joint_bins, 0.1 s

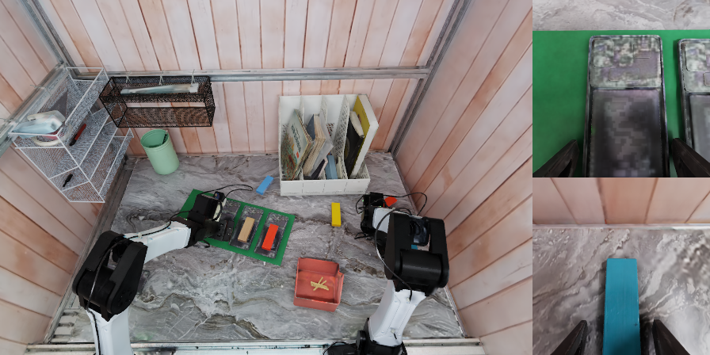R joints -15 108 57 -31 40 78, 288 -496 20, -8 -65 -76, -99 11 1, 56. L joints -28 117 70 -8 -3 -4, 433 85 18, 52 -21 -83, -39 -92 -1, 84. Camera -77 -55 889, 63 -4 -78, -9 -100 -2

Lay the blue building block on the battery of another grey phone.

128 128 128 128 130 128 158 128 128 128 128 128 128 238
